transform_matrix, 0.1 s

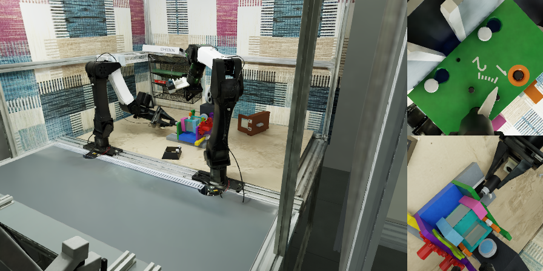R 202 -49 260, 26 47 -84, 51 67 53, 20. L 276 97 91, 27 -93 -26, 71 0 70, 25. Camera -864 -705 576, 82 44 -37, 47 -88 0
right matrix: -0.821 0.511 0.255 0.202 0.567 0.674 0.474 -0.049 0.070 0.534 -0.843 0.260; gripper: 0.020
left matrix: 0.648 0.714 0.265 0.276 0.375 0.004 -0.927 0.097 -0.663 0.700 -0.265 0.091; gripper: 0.025

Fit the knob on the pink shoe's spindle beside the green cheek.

right matrix: -0.821 0.510 0.256 0.202 0.567 0.673 0.475 -0.049 0.070 0.535 -0.842 0.260; gripper: 0.021
left matrix: 0.648 0.714 0.265 0.275 0.375 0.004 -0.927 0.094 -0.663 0.700 -0.265 0.091; gripper: 0.012
